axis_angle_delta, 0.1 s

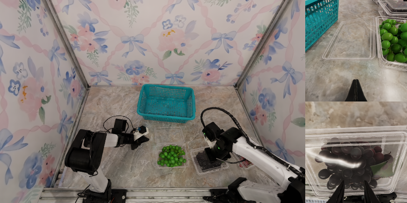R 155 -225 85, 1 -3 -100, 18 -98 3, 29. L 283 112 40, 17 -86 -48, -98 -19 1, 0. Camera -122 78 888, 63 0 -78, 0 -100 0

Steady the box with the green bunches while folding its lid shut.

right position: -0.5 3.2 3.7; rotation: 0.20 -0.20 0.96 18.0; gripper: 3.0
left position: 0.0 0.0 0.0
